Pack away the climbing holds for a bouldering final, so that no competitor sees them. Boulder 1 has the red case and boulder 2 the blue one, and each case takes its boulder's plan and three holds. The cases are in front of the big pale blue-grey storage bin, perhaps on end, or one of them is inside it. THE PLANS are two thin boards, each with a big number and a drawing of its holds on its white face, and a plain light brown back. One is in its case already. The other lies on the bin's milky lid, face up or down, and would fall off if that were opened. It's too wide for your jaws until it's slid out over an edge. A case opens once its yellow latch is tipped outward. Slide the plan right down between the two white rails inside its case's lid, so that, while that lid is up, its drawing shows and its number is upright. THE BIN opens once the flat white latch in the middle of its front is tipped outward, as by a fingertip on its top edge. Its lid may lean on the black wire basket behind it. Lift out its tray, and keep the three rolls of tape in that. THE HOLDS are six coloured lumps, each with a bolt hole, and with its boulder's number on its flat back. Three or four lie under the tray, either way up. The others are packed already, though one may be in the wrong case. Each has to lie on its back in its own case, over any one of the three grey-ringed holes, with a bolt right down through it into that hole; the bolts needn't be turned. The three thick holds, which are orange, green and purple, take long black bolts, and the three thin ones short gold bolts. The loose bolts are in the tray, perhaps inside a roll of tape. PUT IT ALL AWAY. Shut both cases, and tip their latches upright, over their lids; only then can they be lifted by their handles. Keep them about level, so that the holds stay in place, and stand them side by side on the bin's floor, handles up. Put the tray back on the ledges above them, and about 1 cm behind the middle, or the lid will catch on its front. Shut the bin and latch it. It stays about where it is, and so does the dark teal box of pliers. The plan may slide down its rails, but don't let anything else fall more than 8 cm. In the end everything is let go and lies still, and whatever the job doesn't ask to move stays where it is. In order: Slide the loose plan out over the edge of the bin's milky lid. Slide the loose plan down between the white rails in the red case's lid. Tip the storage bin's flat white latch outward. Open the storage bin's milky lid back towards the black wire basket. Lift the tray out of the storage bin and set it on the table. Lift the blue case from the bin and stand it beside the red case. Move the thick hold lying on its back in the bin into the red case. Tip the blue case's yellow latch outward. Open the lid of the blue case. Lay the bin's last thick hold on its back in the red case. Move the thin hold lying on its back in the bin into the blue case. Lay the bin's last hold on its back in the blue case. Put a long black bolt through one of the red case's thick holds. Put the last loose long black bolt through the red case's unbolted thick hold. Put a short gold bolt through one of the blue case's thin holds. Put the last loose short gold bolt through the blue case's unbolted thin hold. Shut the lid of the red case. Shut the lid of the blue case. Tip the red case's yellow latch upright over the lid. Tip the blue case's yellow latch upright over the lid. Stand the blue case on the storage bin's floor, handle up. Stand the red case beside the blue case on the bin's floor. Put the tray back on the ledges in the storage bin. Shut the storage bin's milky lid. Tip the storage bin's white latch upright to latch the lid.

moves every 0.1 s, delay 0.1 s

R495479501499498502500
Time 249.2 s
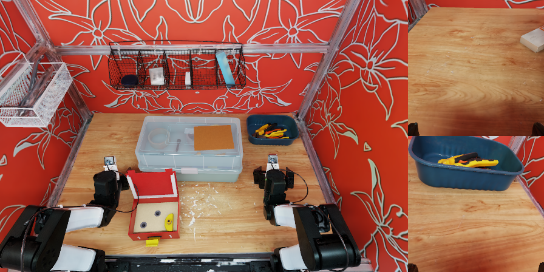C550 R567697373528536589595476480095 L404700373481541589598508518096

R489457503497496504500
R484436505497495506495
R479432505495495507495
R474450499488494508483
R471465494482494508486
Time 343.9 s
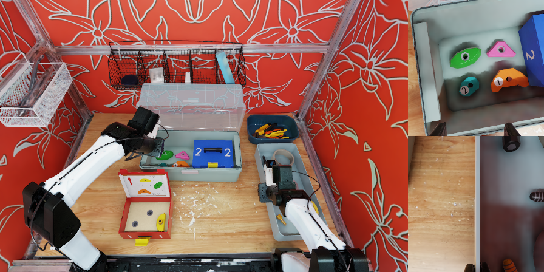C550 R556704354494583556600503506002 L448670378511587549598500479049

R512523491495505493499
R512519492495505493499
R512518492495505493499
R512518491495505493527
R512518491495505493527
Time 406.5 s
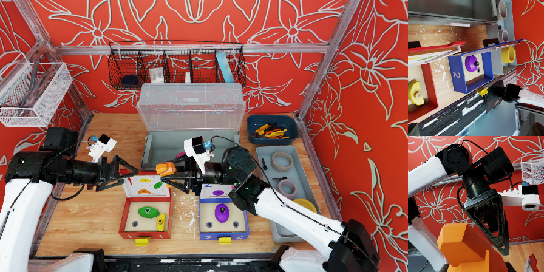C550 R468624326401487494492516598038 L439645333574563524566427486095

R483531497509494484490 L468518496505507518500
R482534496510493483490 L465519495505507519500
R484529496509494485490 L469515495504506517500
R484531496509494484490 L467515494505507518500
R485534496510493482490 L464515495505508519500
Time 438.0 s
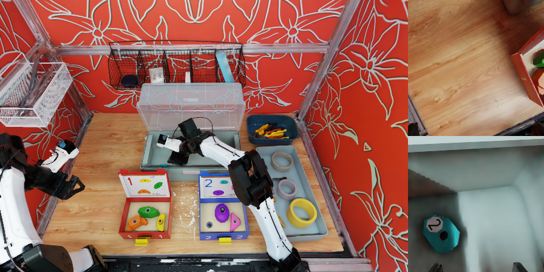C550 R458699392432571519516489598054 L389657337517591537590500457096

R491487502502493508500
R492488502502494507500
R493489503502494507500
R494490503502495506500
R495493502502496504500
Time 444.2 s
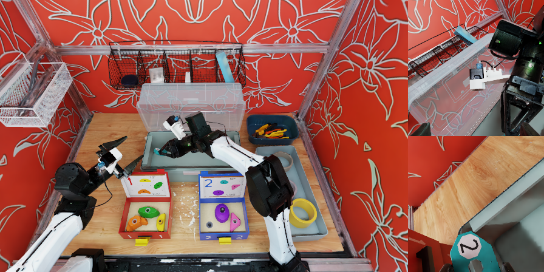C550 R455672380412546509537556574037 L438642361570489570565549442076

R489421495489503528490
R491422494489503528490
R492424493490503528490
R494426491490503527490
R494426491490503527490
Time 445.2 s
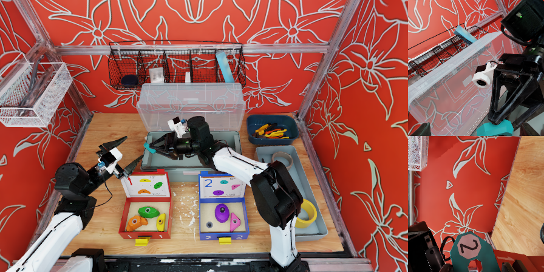C550 R450657372402517509519596520037 L438642361570490570565549442076

R502438499507502519490
R503439497507502519490
R503438497507503519490
R503438497508503519490
R504440499510502517490
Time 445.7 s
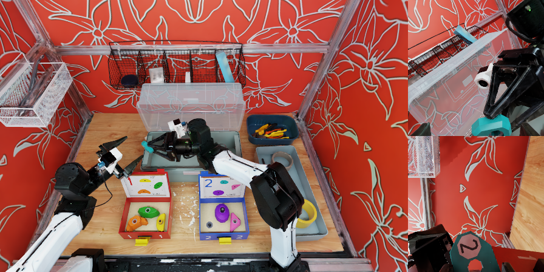C550 R449654370401510510511599508037 L438642361570490570565549442076

R505443500513502515490
R506446501515502514490
R506447501516502513490
R506448501516501513490
R505449501516501512490
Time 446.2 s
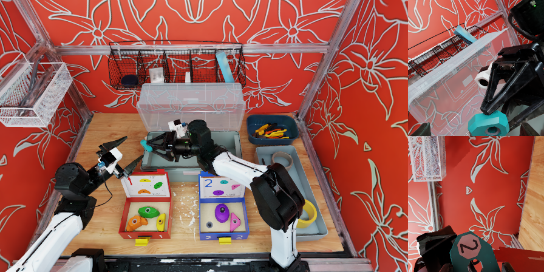C550 R449652370401507512508600505037 L438642361570490570565549442076

R505452501515501512490
R504460502513501510490
R503470503510501508490
R501481503507500505490
R501491502504500503490
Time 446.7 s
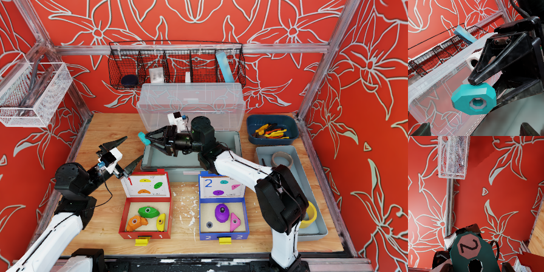C550 R449641369401497512499599515037 L438642361570490570565549442076

R500497502
R500502501
R500504502
R500504502
R500505501
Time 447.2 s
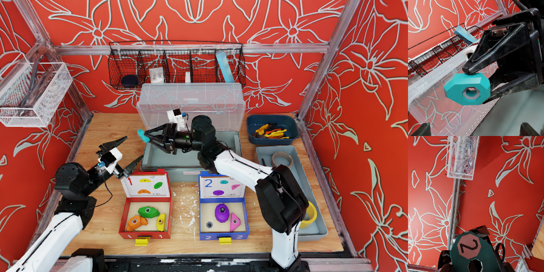C550 R449638369401494512496598519037 L438642361570490570565549442076

R500505501
R500505501
R499504500
R499504500
R499505500
R499504500
R499504500 L505493508497501497491
R499504500 L511487517495502494491
R499504500 L513483520495502494494
R499504500 L510481519497500495500
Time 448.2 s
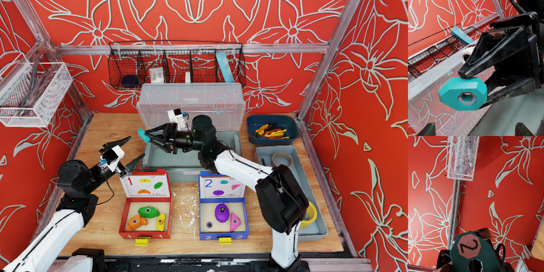C550 R450638370401494512496598519037 L441642363573491568564545438068

R499504500 L506482514499499496500
R499504500 L504486511499498497500
R499503501 L503490511499498498500
R499503500 L503492511500497498500
R499503500 L504492512
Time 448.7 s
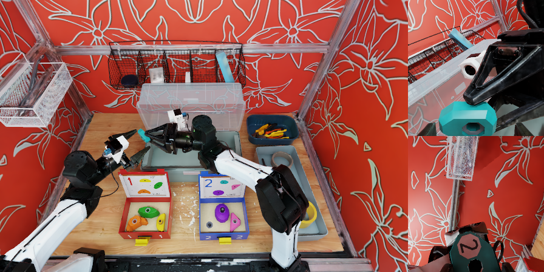C550 R450639370401494512497598518037 L445639367573491567564541436067

R499503500 L504491511
R500502501 L503488510502498499500
L501488508503498499500
L500490506502498499500
L499491505502498499500
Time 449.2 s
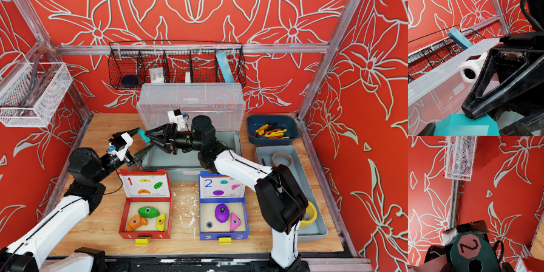C550 R449639370401495512497598518037 L447639369573491568565540435067

L499491504502498499500
L498491504502498499500
L498491504502498499500
L499492504
L499494503
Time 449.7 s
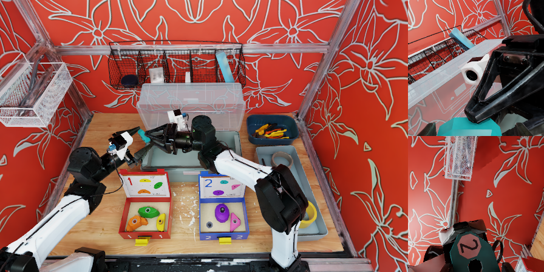C550 R449639370401495512497598518037 L447638369572490568566540436067

L500497502501499500470
L500498500501500500470
L500499500501500500484
L500498500501500500489
L500499500501500500489
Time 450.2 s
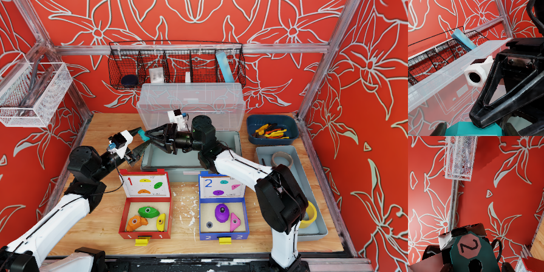C550 R449639370401495512497598518037 L447637370572490569566540437049

L500499500501500500489
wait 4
R500500499500500500520
R500500499500500500520
R500500499500500500515
hold
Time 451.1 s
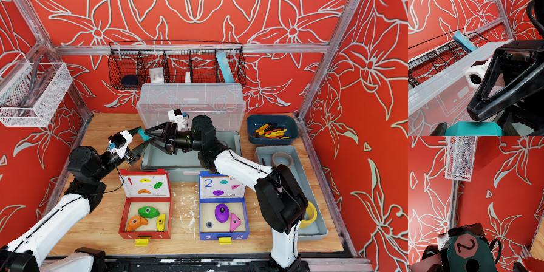C550 R450639370401495513497598518055 L447636370572489569566541437049

L500502500
L500502500
R515501498 L500502500
R530503497500500499500 L500502500
R542501495 L500502500
R549494496502501495500
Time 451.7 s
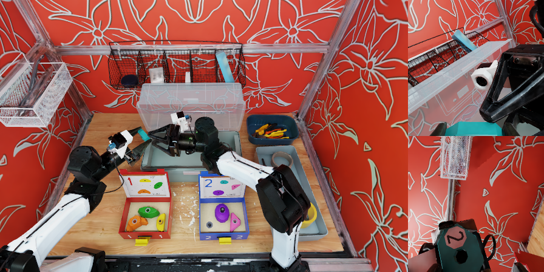C550 R454643370401497513499599516055 L447637370572489569566540437049

R548488496504500491500
R543488494504499489500
R543495495503499486500 L507503494497501505490
R543502497501499484500 L514505488494502509490
R544502498500500483500 L519506483491503512490
